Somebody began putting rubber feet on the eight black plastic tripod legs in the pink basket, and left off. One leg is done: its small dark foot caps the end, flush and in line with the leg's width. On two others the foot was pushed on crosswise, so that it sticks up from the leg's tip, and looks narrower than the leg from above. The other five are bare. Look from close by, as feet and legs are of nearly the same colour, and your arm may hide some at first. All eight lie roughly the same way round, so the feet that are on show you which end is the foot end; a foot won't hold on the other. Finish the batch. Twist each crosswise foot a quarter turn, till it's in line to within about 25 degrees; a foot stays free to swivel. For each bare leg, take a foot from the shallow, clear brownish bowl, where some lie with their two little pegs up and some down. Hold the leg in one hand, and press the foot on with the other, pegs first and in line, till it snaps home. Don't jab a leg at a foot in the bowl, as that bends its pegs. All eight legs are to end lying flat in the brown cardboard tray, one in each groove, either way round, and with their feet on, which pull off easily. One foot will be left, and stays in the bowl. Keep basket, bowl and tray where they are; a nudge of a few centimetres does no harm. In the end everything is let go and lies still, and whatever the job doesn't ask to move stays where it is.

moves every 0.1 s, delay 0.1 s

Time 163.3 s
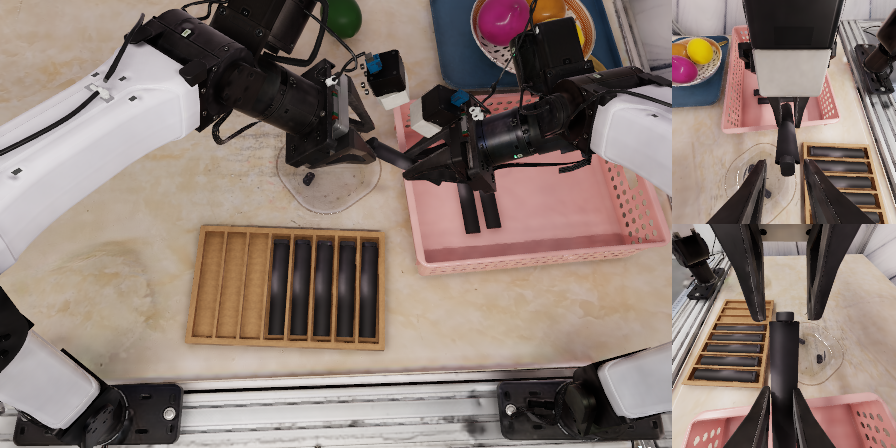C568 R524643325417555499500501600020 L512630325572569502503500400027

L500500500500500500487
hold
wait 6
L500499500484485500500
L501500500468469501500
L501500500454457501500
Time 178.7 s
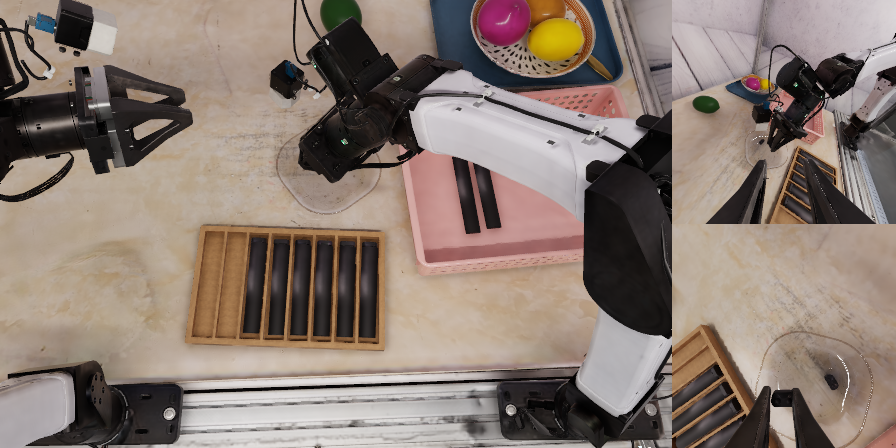C568 R493657335451586516560519578019 L462614328593521531537466414033

R490455488478516540500
R486454490478517543500
R481445496481517546500
R479437499484517548500
R479433500485517549500
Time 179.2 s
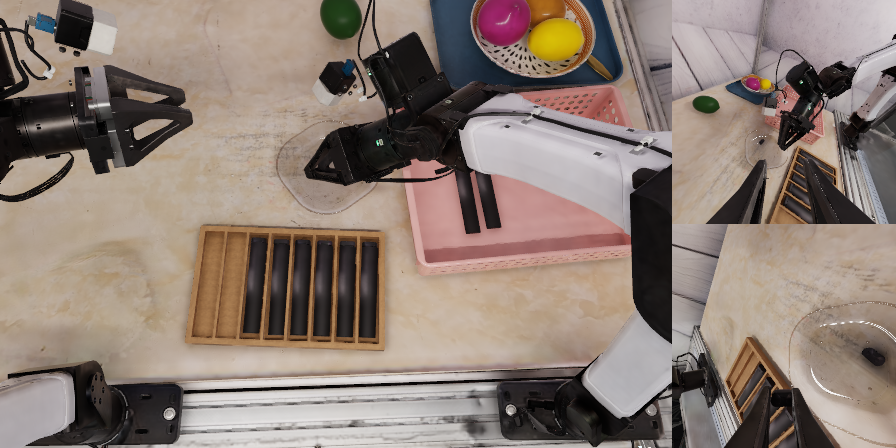C568 R495655328427568505562563546019 L462614328593521531537466414033

R480431501486517549500
R482429502487517550500
R484426502488517549500 L505510498504500499500
R486424502490517549500 L510520496507501498500
R487427503494513542500 L521534492514503497500
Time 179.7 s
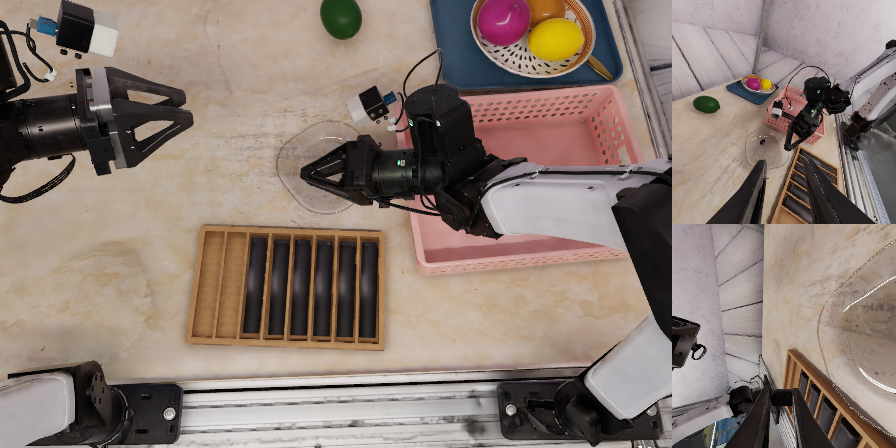C568 R492650325407535514536593506019 L462617328593521531537465414033

R489436503497510535500 L530536492522505495500
R491443504502506526500 L544526495529505494500
R494451504506504519500 L552515499534504493500
R495459503507502513500 L554499501535503492500
R496466501507500510500 L553488499533502492500
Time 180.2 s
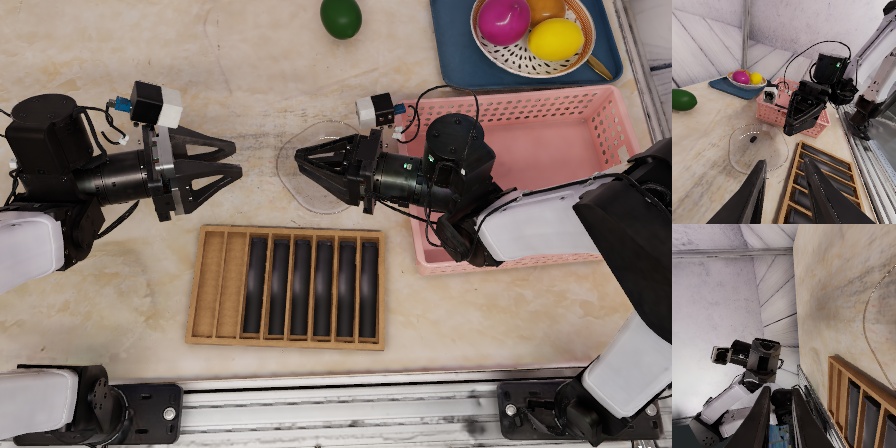C568 R490640326403511523509599492019 L475636323596514526529475408033

R496471500507500508500 L536480501527499492500
R496472499507499507500 L517475505521497493500
R496475499507499506500 L503478508514495495500
R498480500506500504500 L500487506508496497500
R499483501505500503500 L500493504504497498500
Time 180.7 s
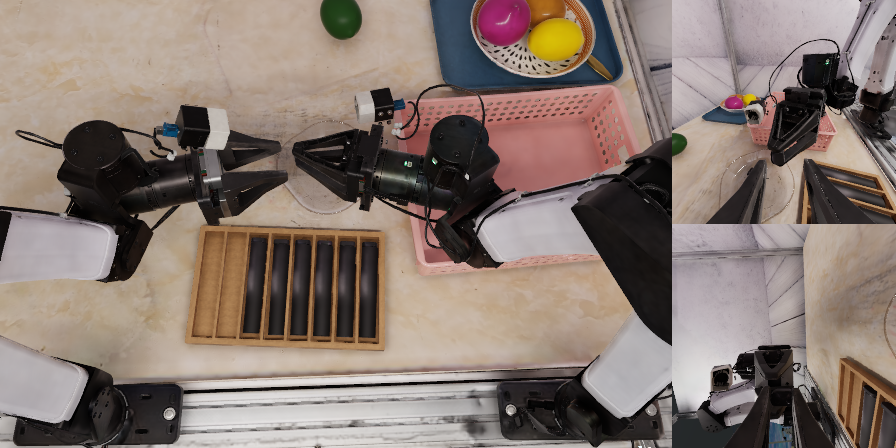C568 R489636325403506523504600494019 L486633322597503524524496403033

R499486501504500502500 L500496503502498499500
R499488501503500502500 L500498502
R499494501
hold
hold
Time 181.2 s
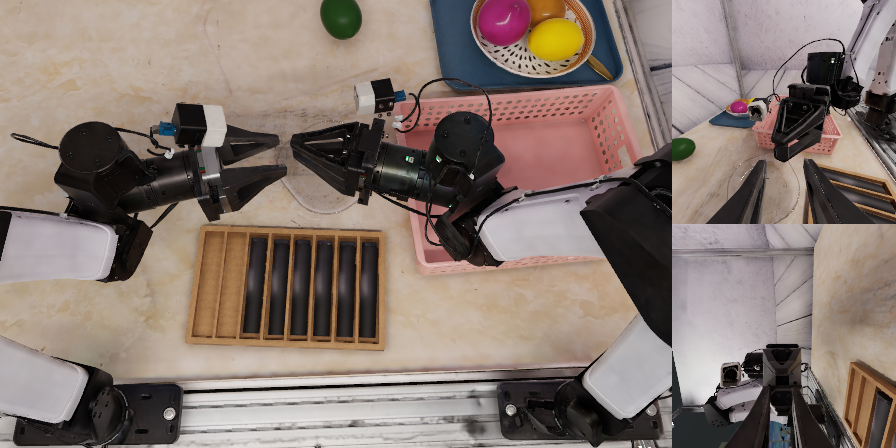C568 R489632326403502523501600498019 L486632323597502526526499403033

hold
hold
hold
hold
hold
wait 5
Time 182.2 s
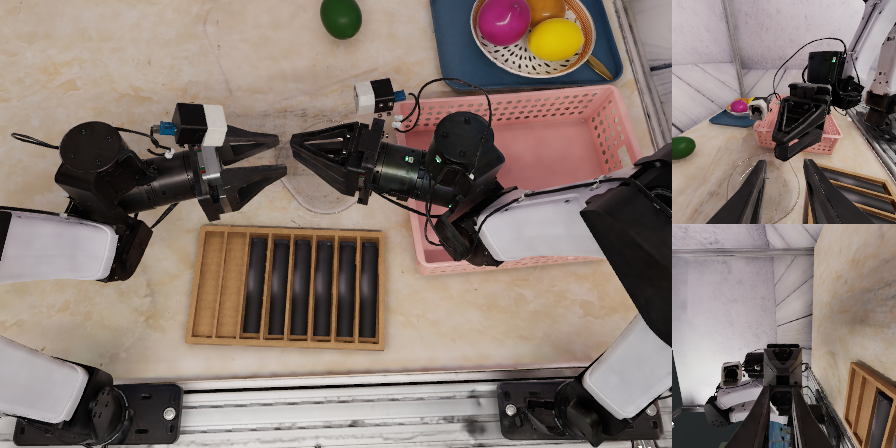C568 R489632326403501523501600498019 L486632323596502526526498404033

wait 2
L504499501
L506499503
L507499504
L508498505
L509498506
L508498506501499500494
L508499506501499500494
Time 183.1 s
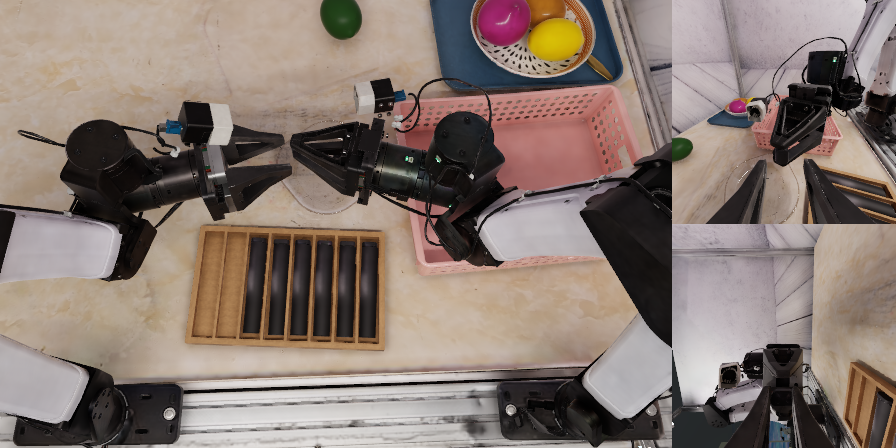C568 R489632326403501523501600498019 L488632323597502526526498403032

L506499505501499500493
L506499505
L504499505
L504498505
L503498505
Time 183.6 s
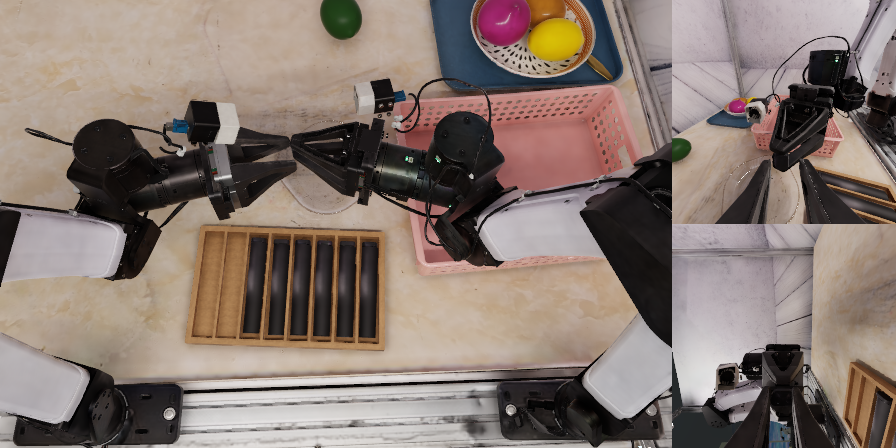C568 R489632326403502523501600498019 L489632324596502526526498404025

L503498504
L503499503
L502500501
hold
hold
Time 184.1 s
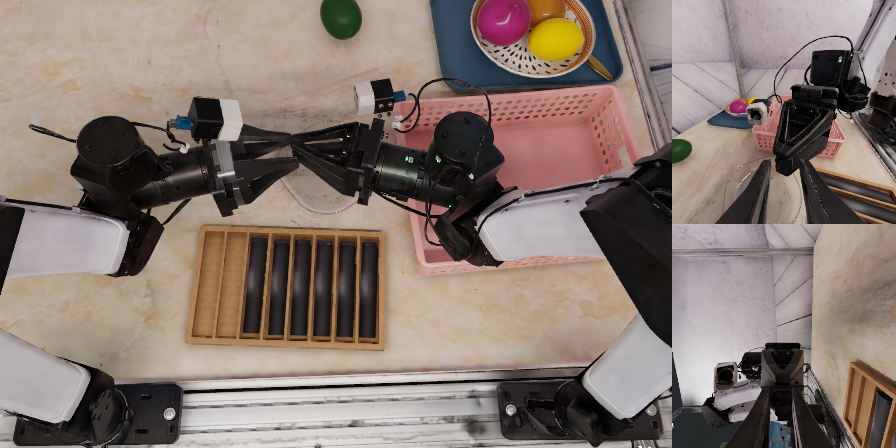C568 R489632326403502523501600498019 L490632325596502527527498404025

hold
L500499500501500500476
L500499500501500500476
L500499500501500500490
L500499500501500500490
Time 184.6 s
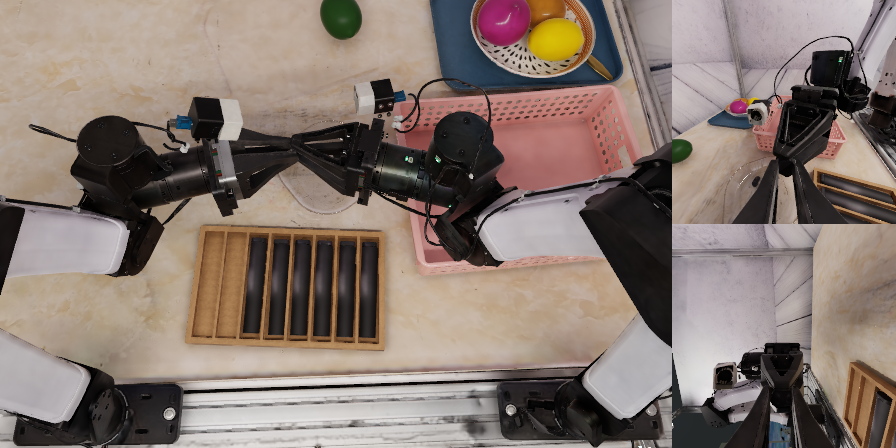C568 R489632326403502523501600498019 L490632325596502527527498404011

L500499500501500500491
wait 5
R500500500500500500514
R500500500500500500512
R500500500500500500508
hold
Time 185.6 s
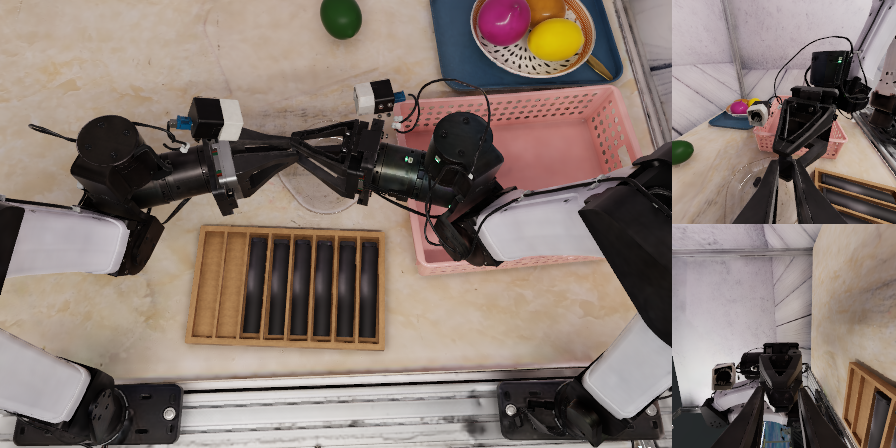C568 R489633326403502523501600497031 L490632325596502527527499404010

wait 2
R511499502
R522499505
R534500505500500496500 L495500499493499502491
R543502505500500491500 L490501498486497503491
R547502498502498479500 L481501496475494507491
R547506494503496468500 L474504495465492509491
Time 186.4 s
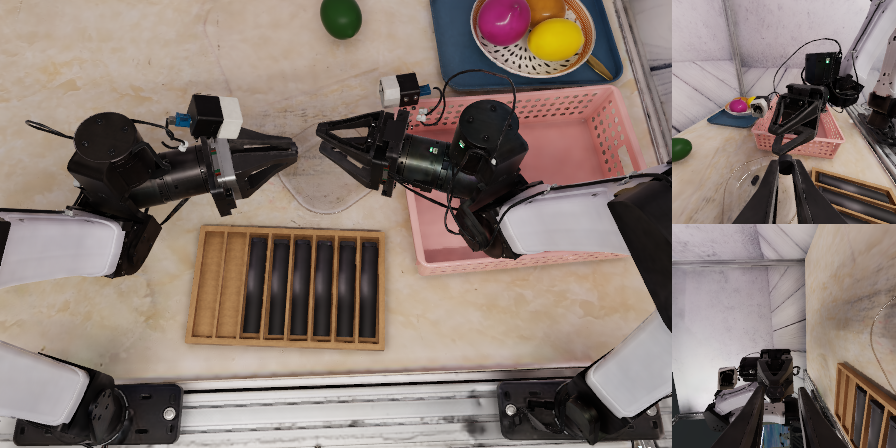C568 R498633330404507527507600497031 L489630324596504527527495404010

R549515491501495458500 L471508498455489512491
R550525490498495453500 L474512499449489513491
R556538486494496448500 L481515500444489514491
R564542483493498444500 L485516499442488514491
R569538481495498442500 L491511500441488515491
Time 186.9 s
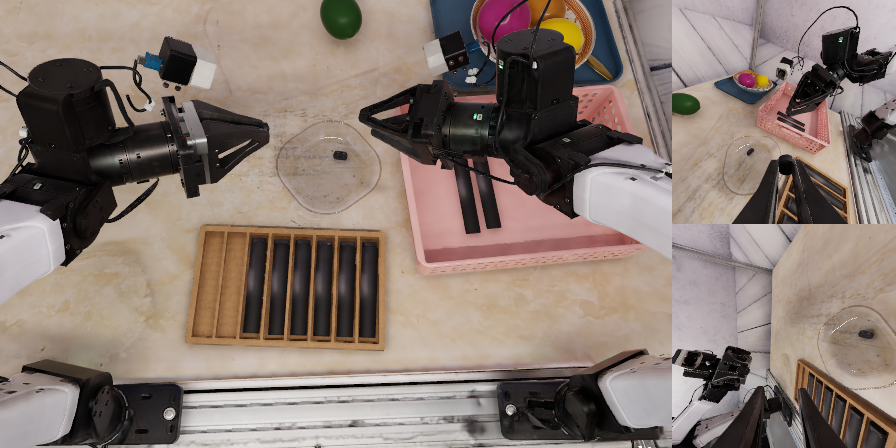C568 R513633334415544528547588505031 L482623327591526533541462417010

R571533479496498443500 L494506501442487515491
R570531478496498444500 L497504502442487515491
R571528481496499446500 L499504499442487515491
R567525485497499447500 L500502496443487514491
R563524488497499447500 L499499495444487514491
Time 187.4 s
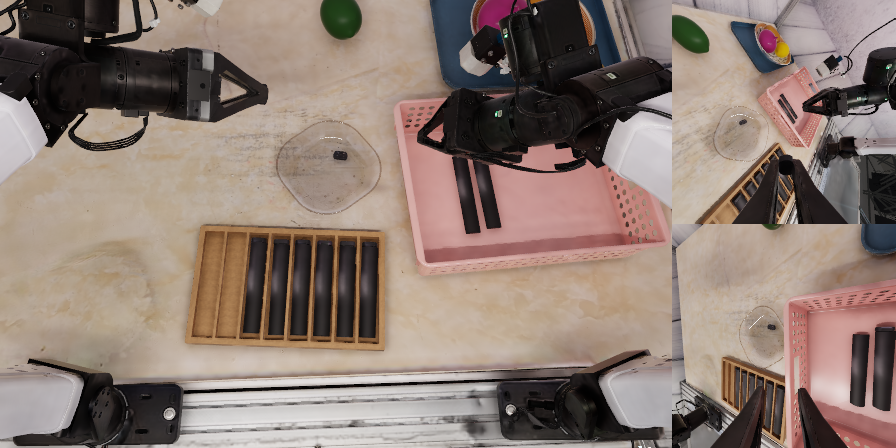C568 R535641333458585531590542506031 L482616335582553523557431456010

R551539489497499458500 L498501490451489512491
R544550490497500469500 L497503486458491510491
R533559492498501481500 L495508481469494508491
R521562496499501489500 L495509481478496505491
R511550502502501495500 L496508484485498503491
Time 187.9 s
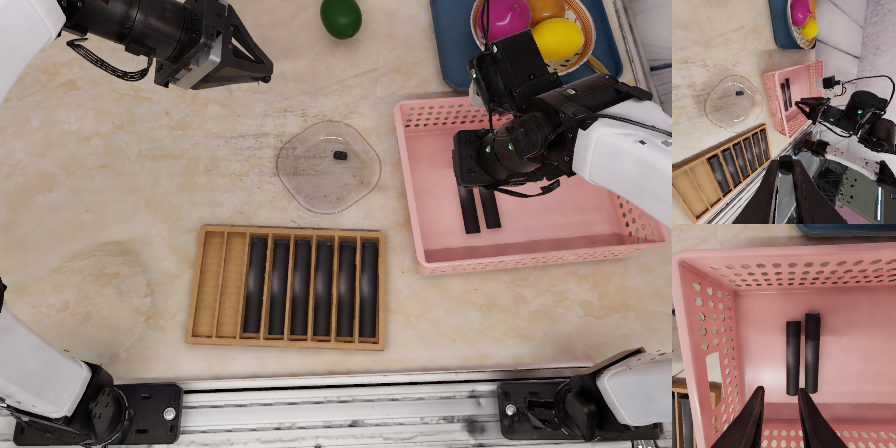C568 R549659329496596527600502508031 L483613338574567506567426493010

R506538506504501498500 L497507488489499502491
R503524508504501499500 L498505491492499501491
R503517507504501500500 L499504494493499501491
R504511503 L500504496495499500491
R506507499 L500503497496500500491
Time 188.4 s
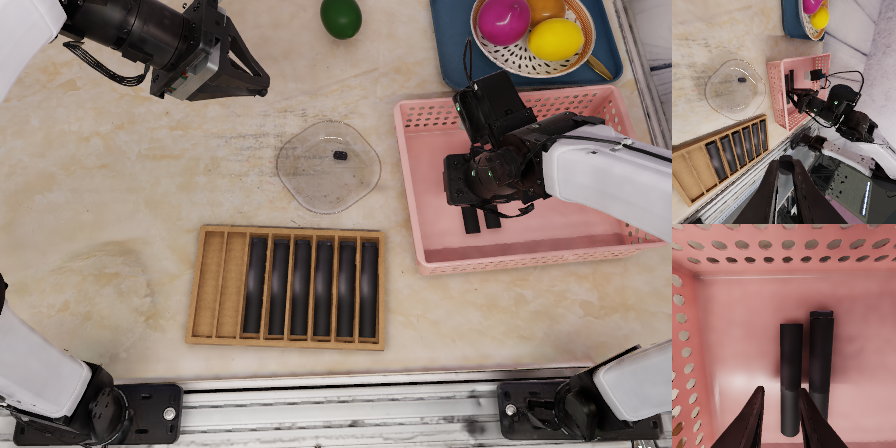C568 R550671331498596529600500508031 L482615335573568501568427501010

R506505498 L500501498
R506505496
R507505495
R507506494498501498500 L501497501
R507505495498501498500 L501497501
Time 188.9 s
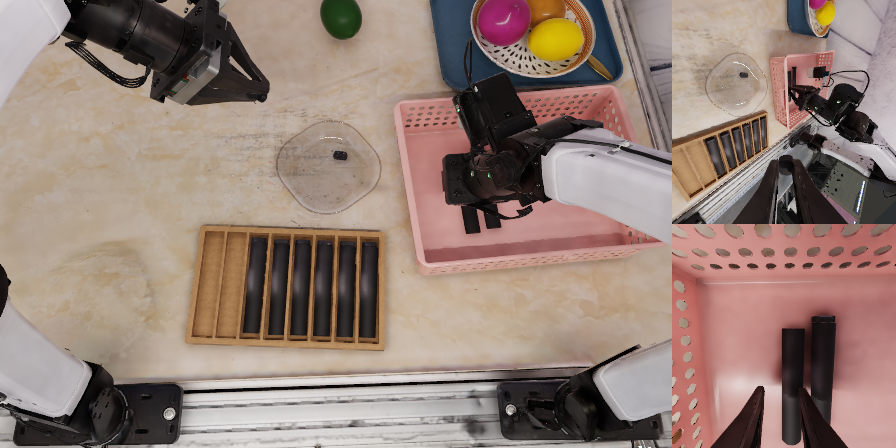C568 R550672331497595531600501508031 L482616334572569499569428504010

R506503496 L501498501
R504501498
R502501498
hold
hold
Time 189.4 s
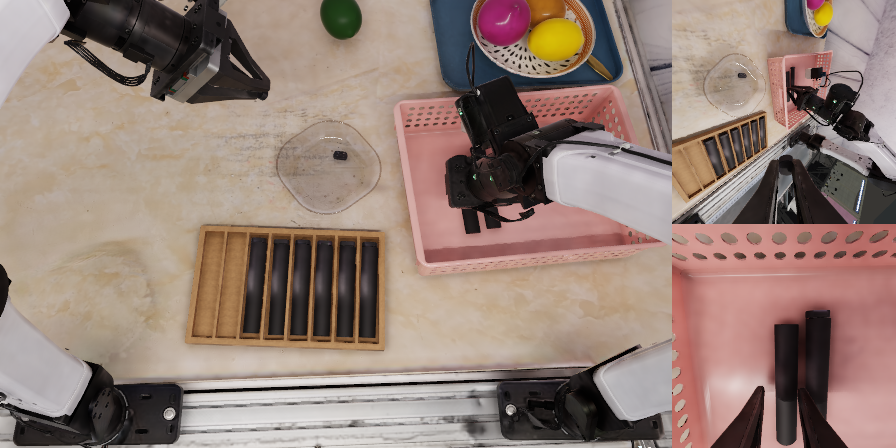C568 R551673331498595530600499507031 L482615334573568499568427503010

R501503498
R501506498
R501508498
R500508501
R499507503
R498506504
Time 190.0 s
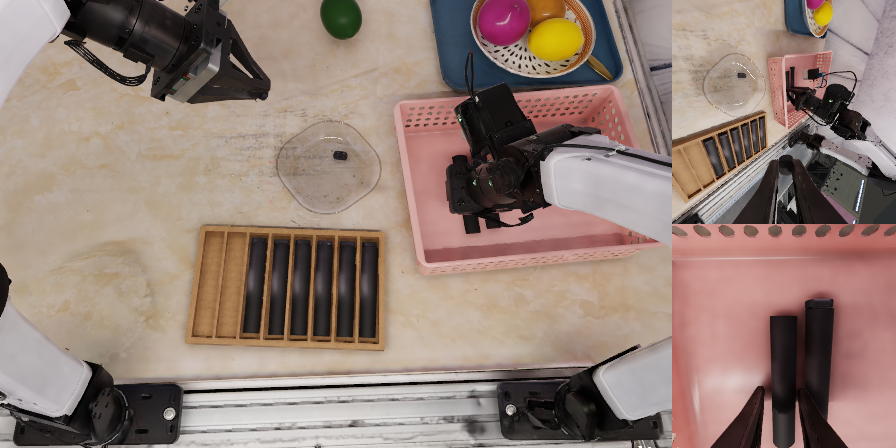C568 R552675329500596528600498507031 L482615334573568499568427503010

R498503504
R498502504
R499502502
R499502502
R499502501
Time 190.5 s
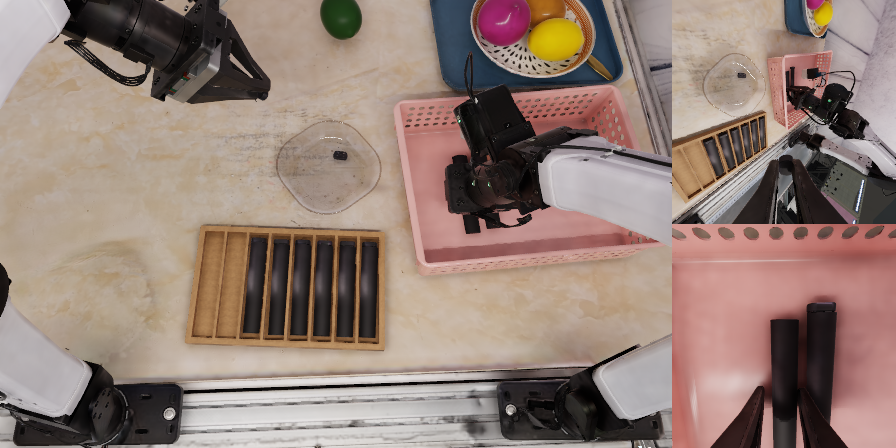C568 R552676330499596529600499507031 L482615334573568499568427503010

R499502501
R499502501
R500502500
R500502499
R500502498
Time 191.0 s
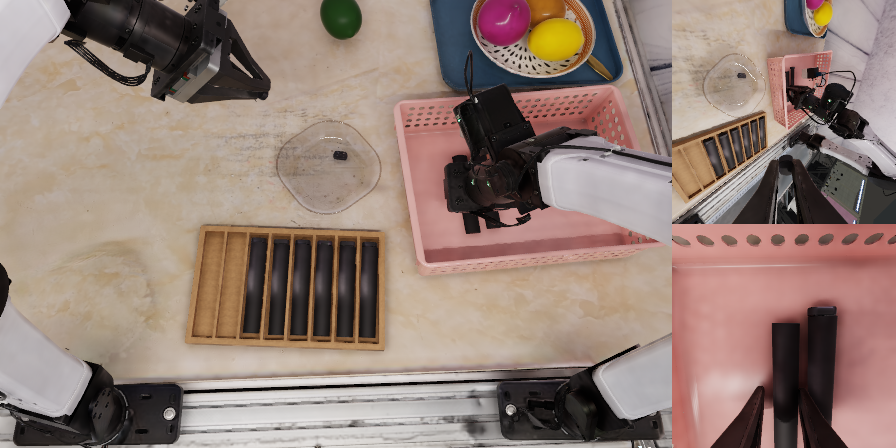C568 R551676330499595530600499507031 L482615334573568499568427503010

R500502498
R500502498
R500502498499499500493
R500502498499499500493
R501502497498499500472
R501502497498499499476
R501502496498499499481
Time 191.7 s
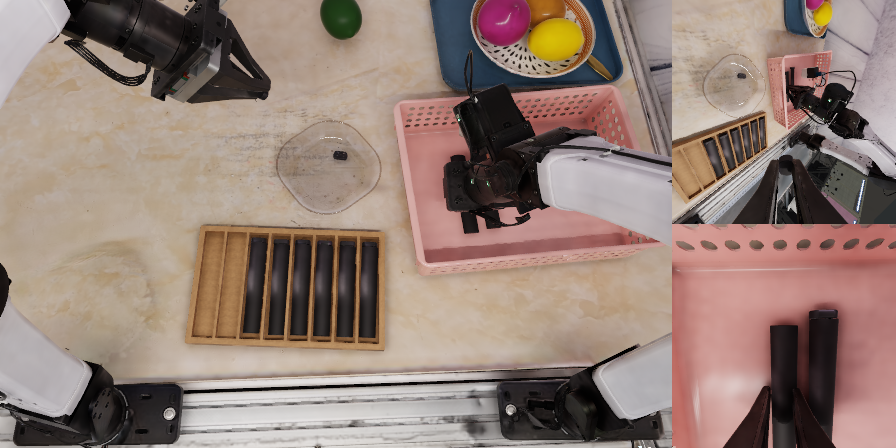C568 R551676331498595531600500508020 L482615334573568499568427503010

R501502496498500499481
R501502496498500499481
R501489497501500500490 L502501499
R501476497503500500490 L504501499
R497454498508500500490 L507502499
R492432502514500501490 L510503498
R484431508518488506490 L513505497
R478440511519477511490 L515506496
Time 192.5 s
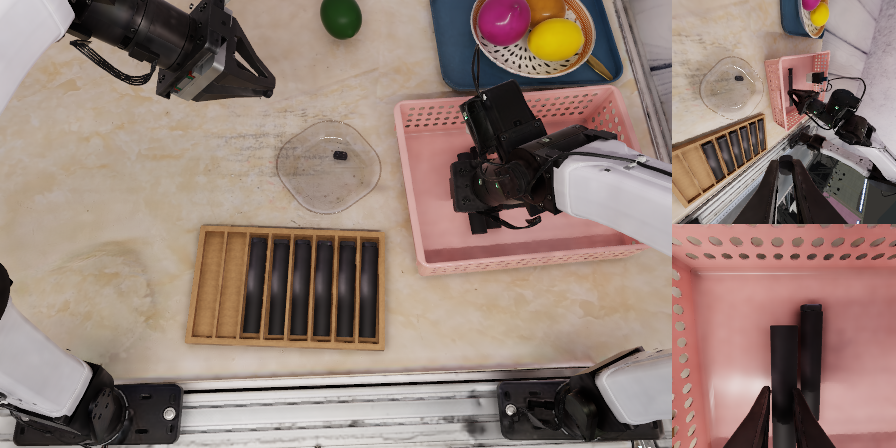C568 R552670328499595533600498508020 L483615335574568500568426501010

R475455510518466514490 L517508496
R471464508517458516490 L518509497498498501491
R466467509519453517490 L518509498499497502491
R459464510521450519490 L518510499499497502491
R455461510523448521490 L519509499499497502491
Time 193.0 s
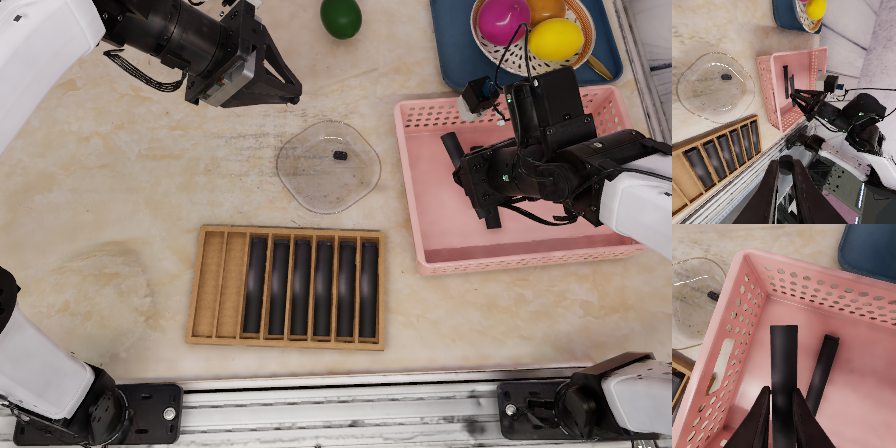C568 R546658330471587540589509545020 L491616334574567498567426500010

R453460509523448522490 L519509500499497502491
R453460509523448522490 L519512500499496502491
R453456510524448523490 L518515501499496502491
R455453508525449524490 L517517502498496503491
R459455503524450523490 L517515503499496502491
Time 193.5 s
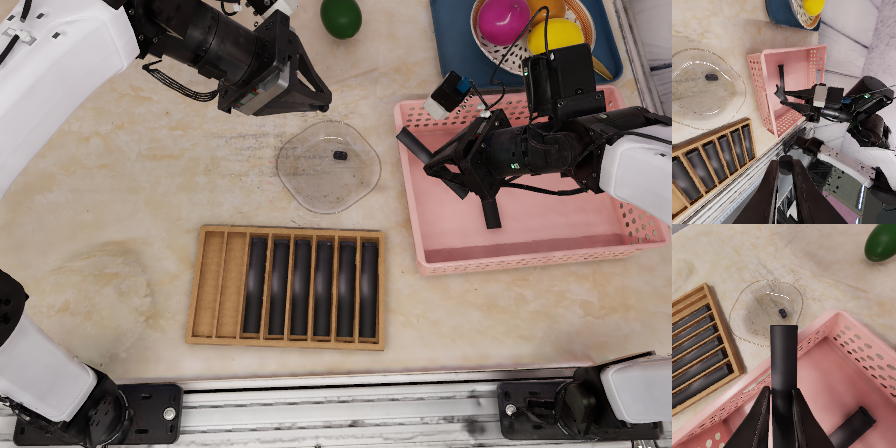C568 R534653333434571524547515587020 L499618333575567498567425500010

R467461498519458520490 L516515503499497502491
R474465495515466517490 L514516502499497502491
R483471492511478514490 L512515503500497502491
R489474492507487511490 L510515502500497503491
R492477493505492509490 L509512502500497502491
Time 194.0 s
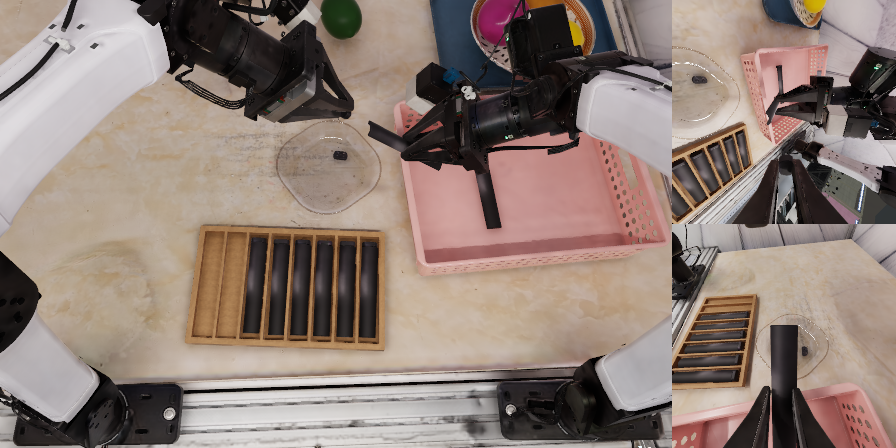C568 R525648334418557502506504600020 L505622333574567498567426500010

R493478496503495507490 L507511502499497502491
R494479499503497507490 L504510502499497502491
R494479500503497507490 L502509502499497503491
R495481501503498506490 L501508501499497503491
R496485501503499504490 L500507500499498503491
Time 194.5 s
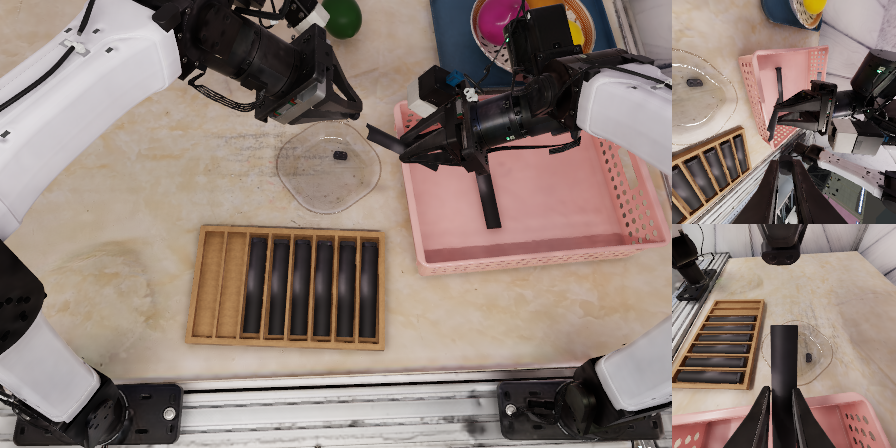C568 R524645333416554499501503600020 L507623334574567499567426501010

R498490500 L500507500499498502491
R500493500 L500507501499498502491
R500495500 L500506500
R500497500 L500504500
L500503500
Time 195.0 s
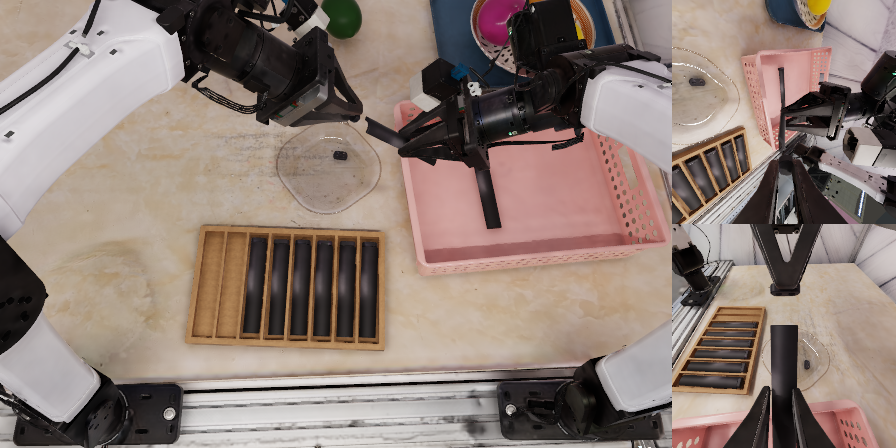C568 R523642333414551499500501600020 L507625334573568499568427502010

hold
hold
R500502500
hold
R501502500
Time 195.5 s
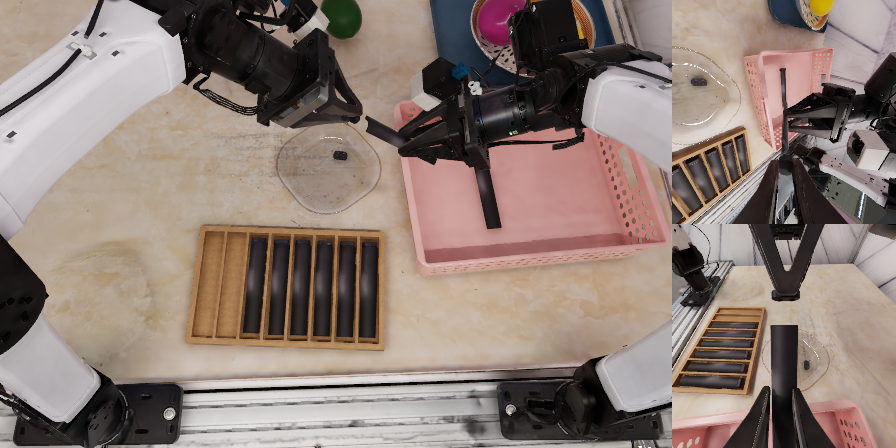C568 R523642333414551500500501600020 L507625334573568500568427503010

R501502500
R501502500
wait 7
L500502499
L500505499
L501505499
L503502500
L504499500
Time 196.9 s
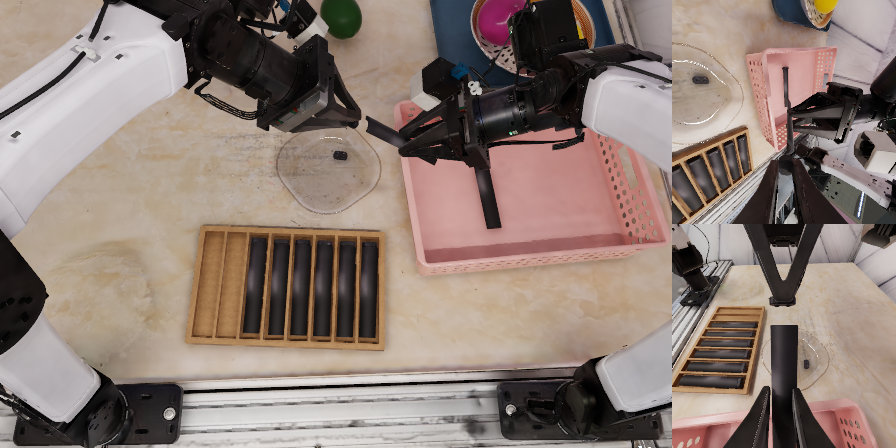C568 R523642333414551500500501600020 L507627333573569499569427503010

L503499500
L502499500
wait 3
L501499501
L502500501
L502500501
L502501501
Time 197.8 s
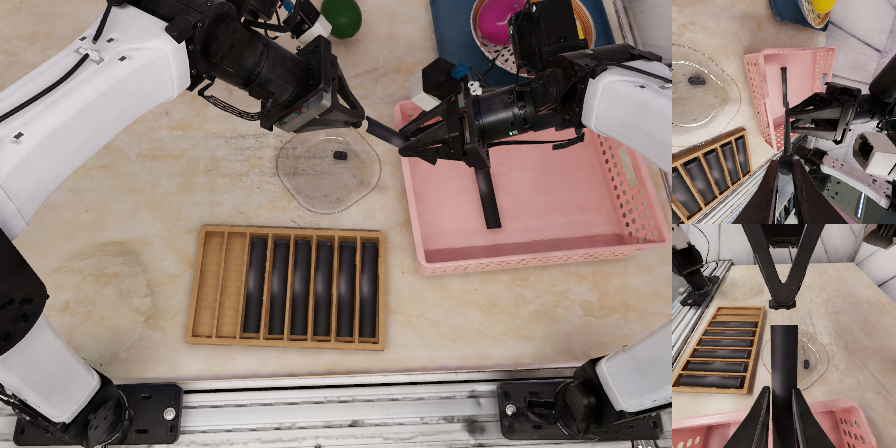C568 R523642333414551500500501600020 L508627333573568499568427503010

L502501501
L502501501
L503502501
L503503501
L501503502
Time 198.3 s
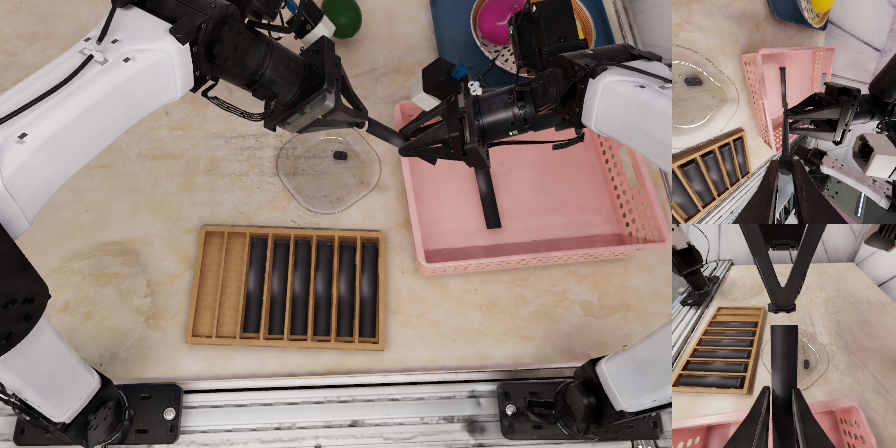C568 R523642333414551500500501600020 L509627333573568499568427503010

L500502502
L500502501
L500501501
hold
R493489499502497505490 L504509498499500501491
R488480498504495509490 L507515496498501502491
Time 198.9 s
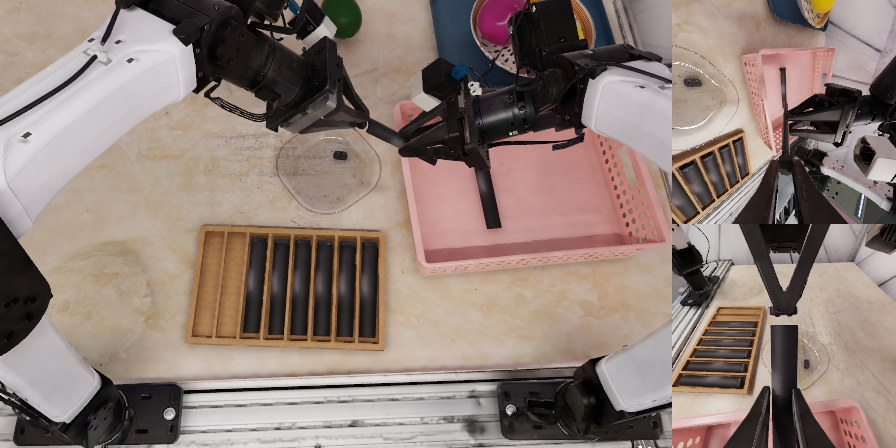C568 R523642333414551500500501600020 L510628333573568499568427503010

R485473498506494512490 L509519494497502502491
R485472499506494512490 L508517494497502502491
R483466498508492515490 L509519492497503502491
R480461497509491517490 L509520491496503503491
R478457496510490519490 L509521490496504503491
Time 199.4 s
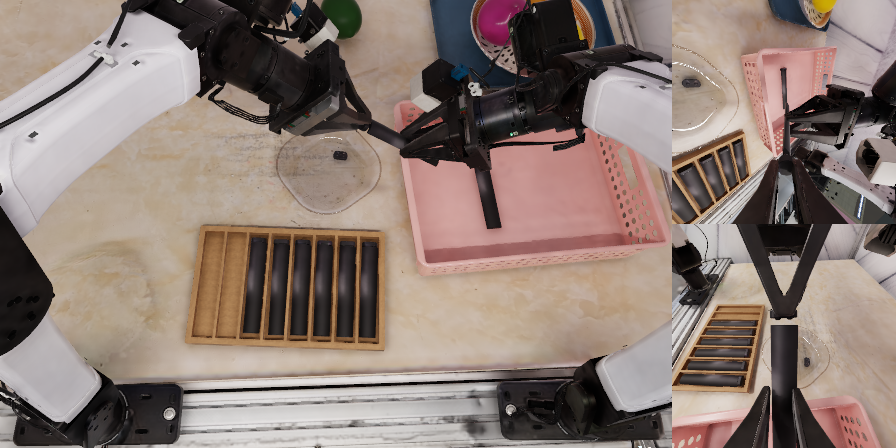C568 R524643333415552500501502600020 L510629334573568499568427503010

R477454495510489520490 L510523489495504503491
R475451495511488521490 L510524488495504503491
R474448495512488522490 L510524487495504504491
R473446494512487523490 L511525487495504504491
R471443494513486524490 L511527486494504504491
R471442493513486524490 L511527486494504504491
R471442494513486524490 L511527486494504504491
R471442494513486524490 L511527486494505504491
R471442494513486524490 L511527486495505504491
R471442494513486525490 L511526486495505504491
R471442494513486525490 L511526486495504504491
R471442494513486525490 L511526486495504504491
R471442494513486525490 L511526486495504504491
R471442494513486525490 L511526486495504504491
R471442494513486525490 L514532484493506502491
R471442494513486525490 L517538483492508500491
R471442494513486525490 L519542481491509499491
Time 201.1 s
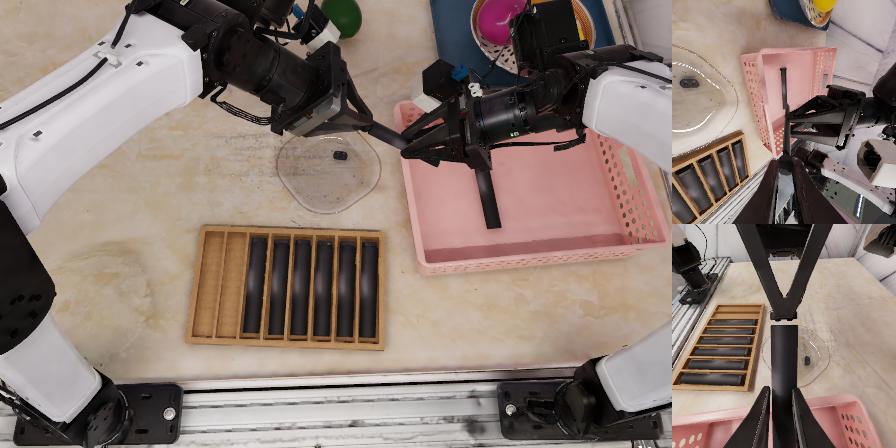C568 R524643333415553500501502600020 L511630334574567498567426503010

R471441494513486525490 L518543481490508499491
R468439494514485527490 L516539481491507501491
R466436494514485528490 L514536480491507502491
R464434494515484530490 L512533480492506504491
R463433494515484530490 L511532480492506504491
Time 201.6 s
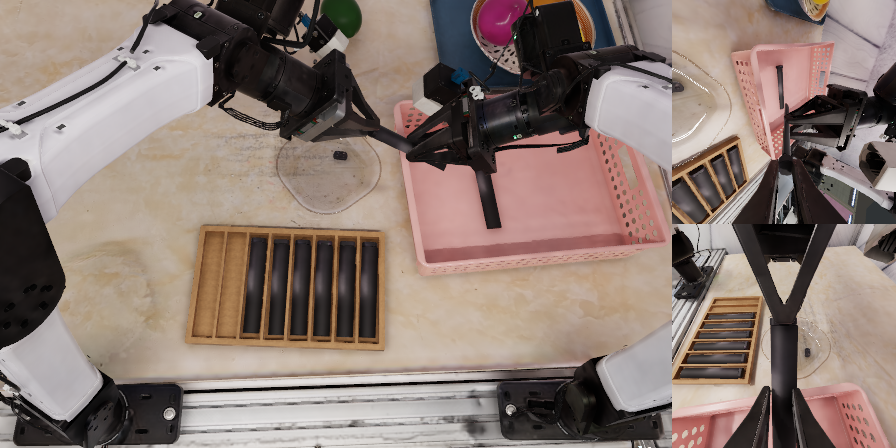C568 R526645333418557501503503600020 L513633334577563496563423502010

R463433494515484530490 L505522482494503507491
R463433494515484530490 L500511485497501511491
R463433494515484530490 L500511485497501511491
R463433494515484530490 L501512484497501509491
R465435493514484529490 L502514484496502507491
R466436493514484528490 L503515484496503506491
